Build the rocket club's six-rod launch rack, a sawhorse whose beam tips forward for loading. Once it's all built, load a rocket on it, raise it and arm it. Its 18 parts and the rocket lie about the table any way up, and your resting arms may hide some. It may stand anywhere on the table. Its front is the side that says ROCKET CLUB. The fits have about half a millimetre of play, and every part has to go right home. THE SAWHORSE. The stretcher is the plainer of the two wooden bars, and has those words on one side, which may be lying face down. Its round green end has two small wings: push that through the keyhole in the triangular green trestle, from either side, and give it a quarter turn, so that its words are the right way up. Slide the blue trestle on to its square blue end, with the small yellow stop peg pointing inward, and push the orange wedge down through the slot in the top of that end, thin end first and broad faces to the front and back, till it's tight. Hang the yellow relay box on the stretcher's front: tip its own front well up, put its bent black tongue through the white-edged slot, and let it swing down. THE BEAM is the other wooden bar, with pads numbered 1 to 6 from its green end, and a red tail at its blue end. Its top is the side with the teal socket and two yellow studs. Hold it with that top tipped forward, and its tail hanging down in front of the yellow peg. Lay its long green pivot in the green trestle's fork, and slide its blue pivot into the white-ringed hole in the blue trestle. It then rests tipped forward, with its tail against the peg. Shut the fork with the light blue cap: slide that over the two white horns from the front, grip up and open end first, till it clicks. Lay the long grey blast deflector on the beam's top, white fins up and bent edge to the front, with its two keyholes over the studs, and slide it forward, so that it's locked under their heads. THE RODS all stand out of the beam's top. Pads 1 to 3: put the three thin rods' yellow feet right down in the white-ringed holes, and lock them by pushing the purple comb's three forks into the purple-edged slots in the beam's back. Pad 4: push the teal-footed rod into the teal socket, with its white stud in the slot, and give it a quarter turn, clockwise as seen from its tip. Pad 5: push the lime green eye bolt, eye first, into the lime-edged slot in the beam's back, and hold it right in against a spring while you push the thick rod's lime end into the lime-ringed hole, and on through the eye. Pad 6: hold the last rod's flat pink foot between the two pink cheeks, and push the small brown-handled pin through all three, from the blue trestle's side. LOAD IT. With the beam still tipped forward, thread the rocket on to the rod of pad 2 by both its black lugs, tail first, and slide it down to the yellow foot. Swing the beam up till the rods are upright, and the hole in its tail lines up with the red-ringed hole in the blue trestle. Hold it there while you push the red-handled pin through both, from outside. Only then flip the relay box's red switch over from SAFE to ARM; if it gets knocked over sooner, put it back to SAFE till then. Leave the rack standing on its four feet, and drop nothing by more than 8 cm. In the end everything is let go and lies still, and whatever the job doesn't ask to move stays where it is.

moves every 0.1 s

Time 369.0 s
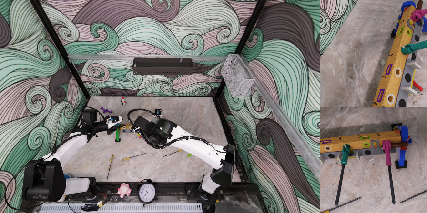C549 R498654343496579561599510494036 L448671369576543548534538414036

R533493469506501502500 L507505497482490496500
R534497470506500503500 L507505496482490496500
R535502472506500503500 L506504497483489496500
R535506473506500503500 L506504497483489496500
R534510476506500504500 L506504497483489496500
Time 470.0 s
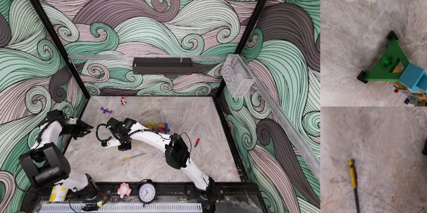C549 R447690339473596502477491597035 L397681364543578546553437557029

R518532485496495486500
R517530485496495486500
R516529485496496487500
R516528486496496487500
R516526487496496488500
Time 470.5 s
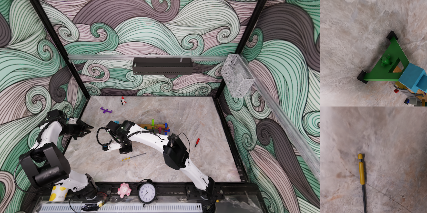C549 R449694336479598500472494596035 L397681364543578546553437557029

R516526487497496488500
R516525487497497488500
R515523488497497489500
R513521490497498490500
R513520492497498491500
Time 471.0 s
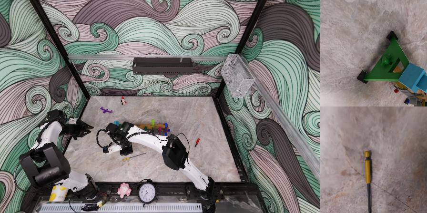C549 R450695335482598499470496595035 L397681364543578546553437557029

R513520493497499491500
R512520493497499491500
R512519493497499491500
R511517493498499492500
R508511495498499495500
R504503497
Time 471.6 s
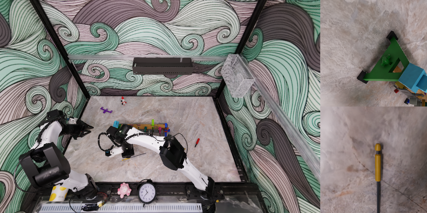C549 R453701333490599496469501595035 L397681364543578546553437557029

hold
R499498501
R499498501
R499498501
R499498501
R499498501
R499498501
R499498501
R499498501
R499498501
R497510505
R496521509501500501500
R496522508
R498520505
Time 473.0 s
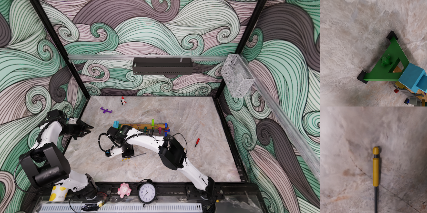C549 R453704334490599496468500595035 L397681364543578546553437557029

R499513504
R497515502
R497521500
R498520499
R499522500
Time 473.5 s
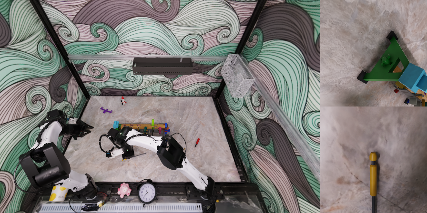C549 R452708334489599496468500595035 L397681364543578546553437557029

R498521501
R498521501
R499518501
R499516500
R499515500
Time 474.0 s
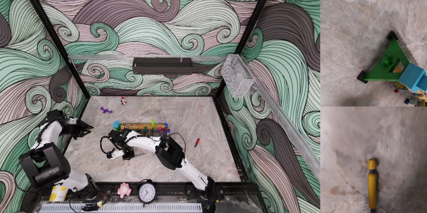C549 R452712334489599496468500595035 L397681364543578546553437557029

R499516500
R500518499
R500519499
R500515499
R500512499
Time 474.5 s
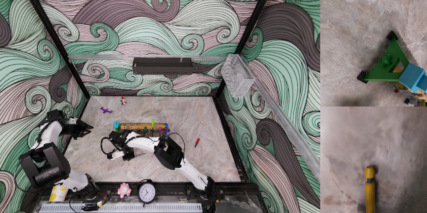C549 R451715335489599497468500595035 L397681364543578546553437557029

R500509498
R501508498
R501508498
R501508498
R501507498
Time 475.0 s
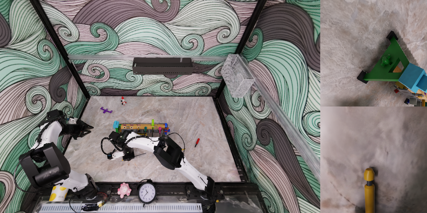C549 R451716335489599497468500595035 L397681364543578546553437557029

R500505498
R500503499
hold
hold
R501500501500500500464
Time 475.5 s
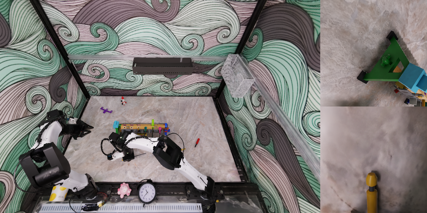C549 R451718334489599496468500595024 L397681364543578546553437557029

R501500501500500500464
R501499500500500500486
R500499501500500500494
R500499501500500500494
R500499501500500500493
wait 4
L515497498499503497500
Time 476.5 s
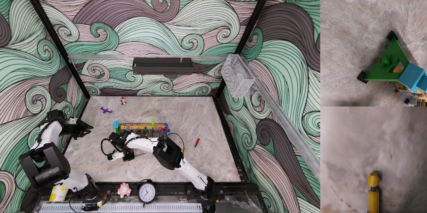C549 R451718334490599496468500595007 L397681364543578546553437557029

L530495496498506494500
L543492494497507492500
L533492494498505492500
L534490492498504491500
L538489490498504490500
